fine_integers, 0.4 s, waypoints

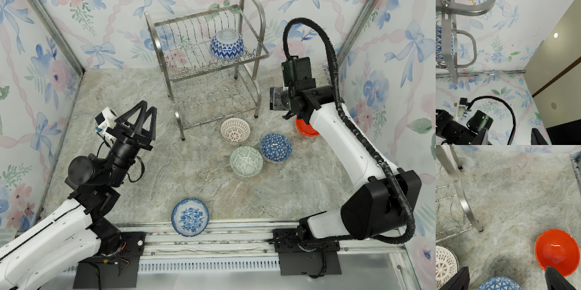R 395 -249 231, 67 -11 -73, -6 -99 10, 69. L 251 137 369, 78 -48 40, -27 32 91, 37. Camera -105 -19 836, 48 -2 -88, -2 -100 1
39493,-24909,23077,28245,-248,10982,6858,25115,13688,36912,10000,6542,7845,3726

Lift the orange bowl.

38471,-31583,12319,27266,-2939,7595,6846,25114,13688,36923,9993,6544,7840,3774
